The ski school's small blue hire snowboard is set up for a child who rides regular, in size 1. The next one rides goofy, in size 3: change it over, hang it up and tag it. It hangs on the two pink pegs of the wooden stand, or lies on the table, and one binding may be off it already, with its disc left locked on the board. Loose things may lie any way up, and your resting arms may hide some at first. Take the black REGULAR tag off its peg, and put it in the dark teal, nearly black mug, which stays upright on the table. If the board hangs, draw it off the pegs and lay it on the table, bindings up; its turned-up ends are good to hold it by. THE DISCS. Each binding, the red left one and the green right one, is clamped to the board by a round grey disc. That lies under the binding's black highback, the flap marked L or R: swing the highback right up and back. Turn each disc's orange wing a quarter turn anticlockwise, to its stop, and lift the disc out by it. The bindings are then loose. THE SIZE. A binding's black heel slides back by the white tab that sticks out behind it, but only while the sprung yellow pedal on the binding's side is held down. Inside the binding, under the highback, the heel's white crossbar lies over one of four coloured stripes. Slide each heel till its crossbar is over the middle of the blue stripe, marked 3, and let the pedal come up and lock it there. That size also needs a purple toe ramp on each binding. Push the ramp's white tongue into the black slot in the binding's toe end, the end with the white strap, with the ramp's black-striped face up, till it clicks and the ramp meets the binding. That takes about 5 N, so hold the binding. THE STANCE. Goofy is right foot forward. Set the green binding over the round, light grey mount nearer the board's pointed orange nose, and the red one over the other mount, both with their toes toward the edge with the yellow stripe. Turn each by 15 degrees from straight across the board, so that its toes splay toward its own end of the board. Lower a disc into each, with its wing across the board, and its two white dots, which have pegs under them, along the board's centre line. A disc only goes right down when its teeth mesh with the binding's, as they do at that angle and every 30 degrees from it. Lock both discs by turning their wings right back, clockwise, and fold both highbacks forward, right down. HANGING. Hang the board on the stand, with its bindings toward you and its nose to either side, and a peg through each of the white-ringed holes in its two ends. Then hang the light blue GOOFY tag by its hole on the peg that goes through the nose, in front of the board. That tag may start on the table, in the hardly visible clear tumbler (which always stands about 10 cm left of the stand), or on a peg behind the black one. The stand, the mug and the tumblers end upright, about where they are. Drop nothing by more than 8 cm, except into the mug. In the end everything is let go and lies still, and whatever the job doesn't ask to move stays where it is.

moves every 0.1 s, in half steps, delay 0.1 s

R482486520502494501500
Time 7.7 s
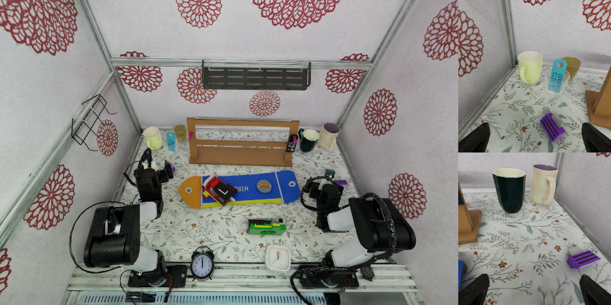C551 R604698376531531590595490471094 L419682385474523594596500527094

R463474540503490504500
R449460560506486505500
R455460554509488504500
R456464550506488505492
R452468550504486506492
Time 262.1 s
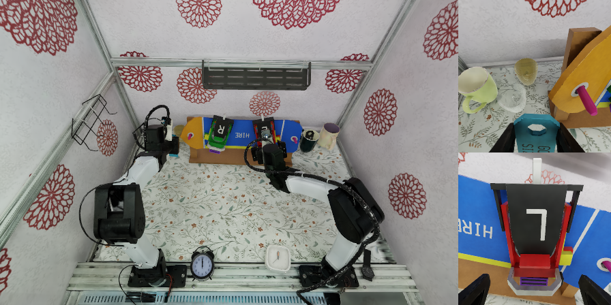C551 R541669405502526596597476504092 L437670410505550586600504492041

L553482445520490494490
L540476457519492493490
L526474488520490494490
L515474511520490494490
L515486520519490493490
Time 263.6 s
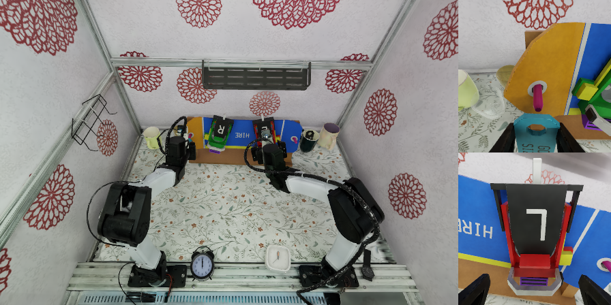C551 R541669405502526596597476504092 L453674408502537593600502497042

L496496498
L497496496
L497498496
hold
hold
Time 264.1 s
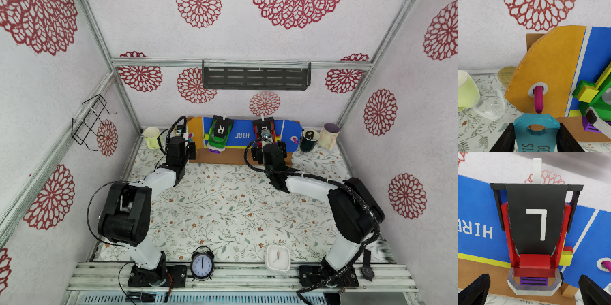C551 R541669405502526596597476504092 L453673408501536593600502498042

hold
L501494498
L501494498
L501494498
L500494500
L500494500
L503500508503498499490
L507504514504496502490
L507504514
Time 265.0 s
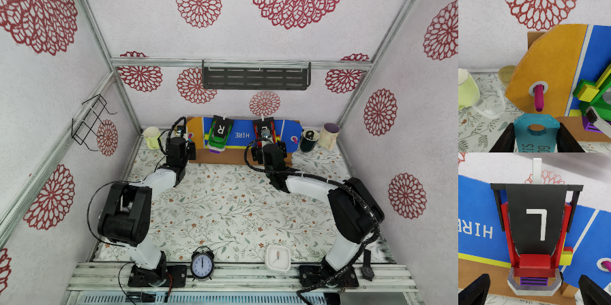C551 R541669405502526596597476504092 L453673408501536593600501499042

L503510517
L500510520
L500508520
L500504520
L499498517
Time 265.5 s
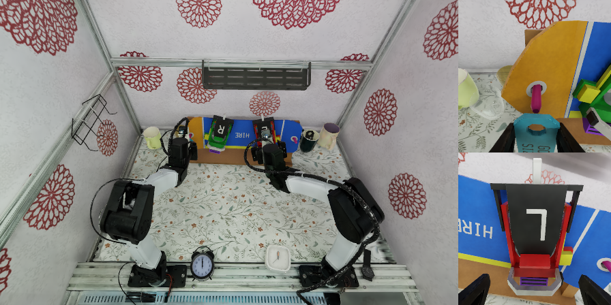C551 R541669405502526596597476504092 L454675409500536593600502500042

L499494515
L499496517
L500496520
L500500520
L498504513
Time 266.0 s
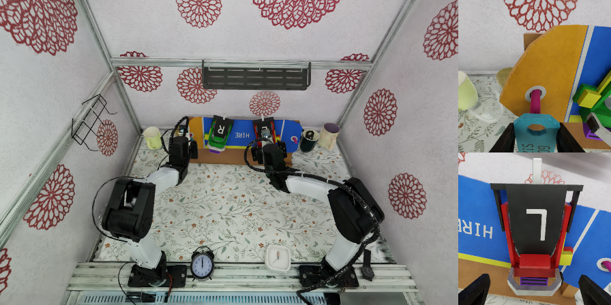C551 R541669405502526596597476504092 L454674411500535594600502500042

L499504511
L498504513
L499502515
L499504517
L498504513
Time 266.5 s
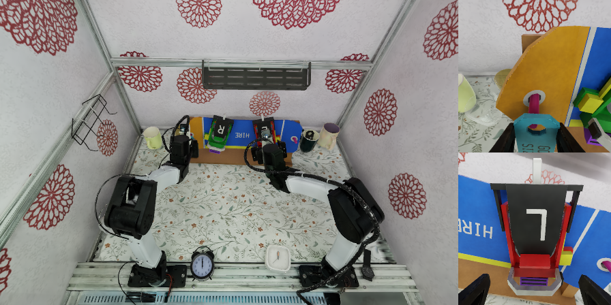C551 R541669405502526596597476504092 L455675413500535594600502500042

L498504508
L500502504
L500502504
L500502504
L500502504
L500502504
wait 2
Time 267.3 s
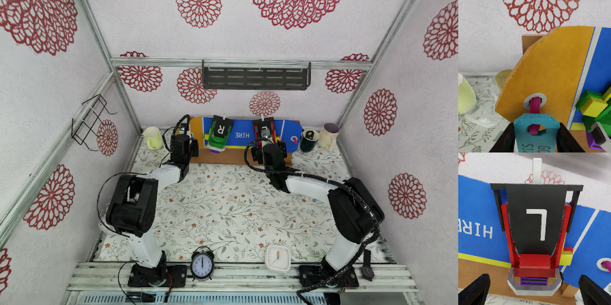C551 R541669405502526596597476504092 L454675414499535594600502501042

hold
hold
hold
hold
L499504506
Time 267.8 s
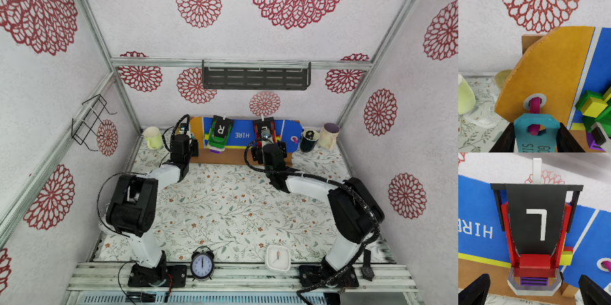C551 R541669405502526596597476504092 L454675414499535594600502500042

L498506514
L495506520
L495508520
L497504512
L499502506
hold
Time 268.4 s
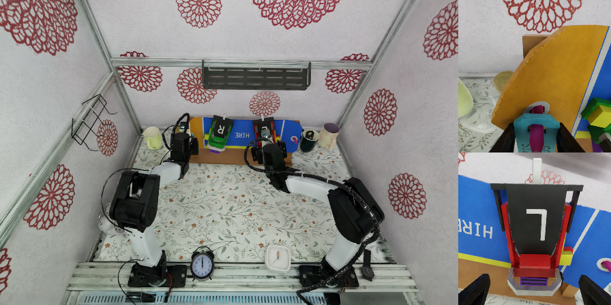C551 R541669405502526596597476504092 L454677418499535594600501500042

hold
L500500500501498503517
L500500500501498503517
L500500500501500503514
hold
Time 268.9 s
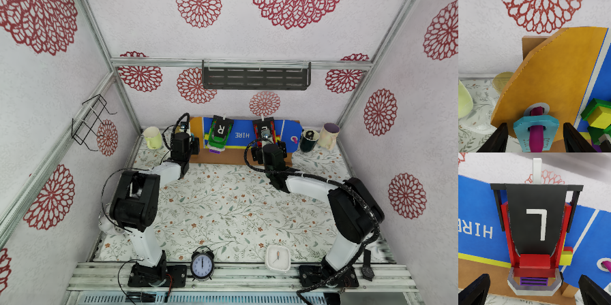C551 R541669405502526596597476504092 L454676418499534594600501500057

hold
L501504498
L501500485
L499494469
L499484442
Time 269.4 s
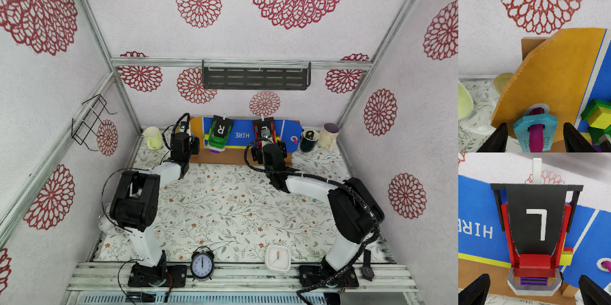C551 R541669405502526596597476504092 L454676418499534594600502500058

L497474423
L500458420
L502462444
L501480452
L498498453494498499500
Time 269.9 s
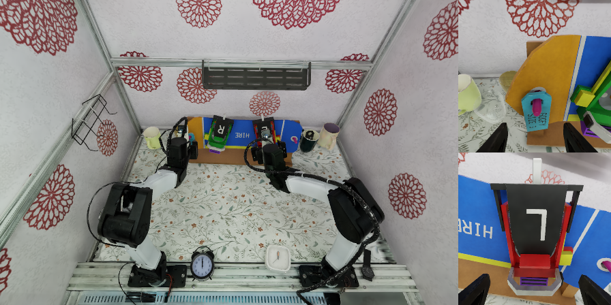C551 R541669405502526596597476504092 L454671408499531595600502500058

L500506449492498498500
L501498452495498497500
L500494458
L498496462
L499500464
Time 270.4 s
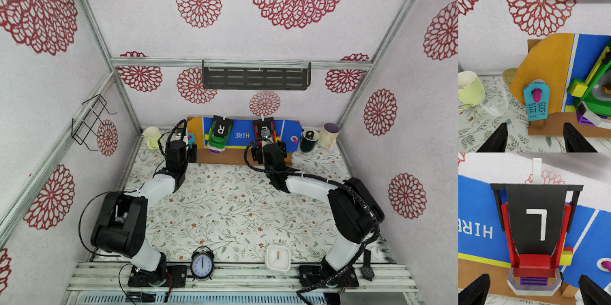C551 R541669405502526596597476504092 L454670402499532595600503500058

L499500464
L499500464
L499502469
L500504476
L500508480
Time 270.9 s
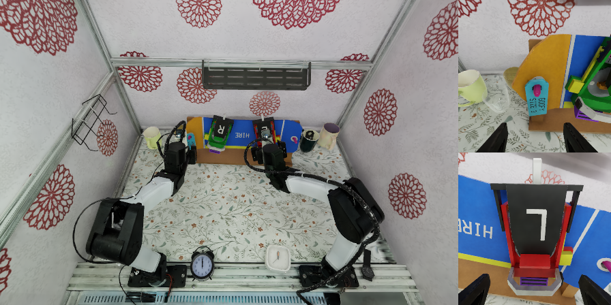C551 R541669405502526596597476504092 L454668399499532595600503500058

L500508480
L500508482
L500508482
L499506484
L500502491
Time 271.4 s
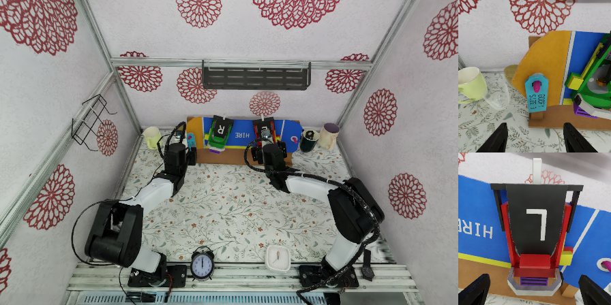C551 R541669405502526596597476504092 L454669398499534594600502500058

L500500496
hold
hold
hold
hold
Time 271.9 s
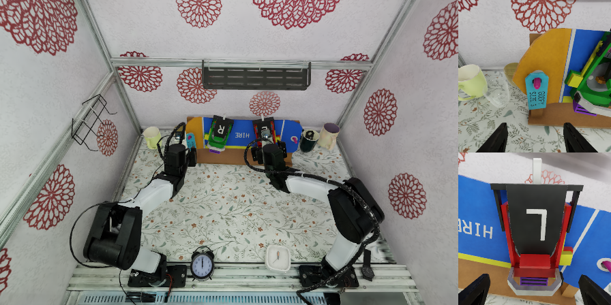C551 R541669405502526596597476504092 L454669397499534594600502501058

hold
hold
hold
hold
hold
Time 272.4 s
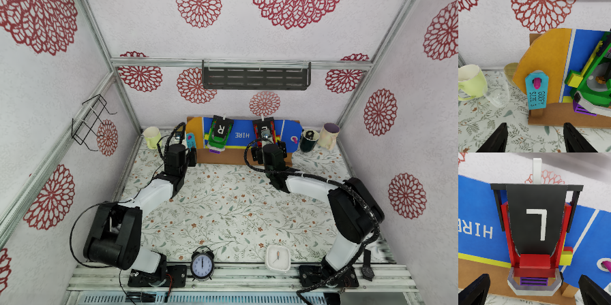C551 R541669405502526596597476504093 L454669397499534594600502501058

hold
hold
hold
hold
hold
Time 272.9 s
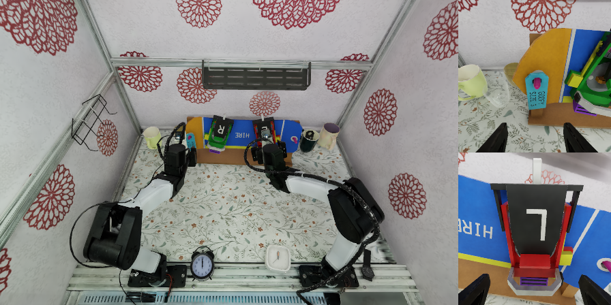C551 R541669405502526596597476504093 L454669397499534594600502501058

done
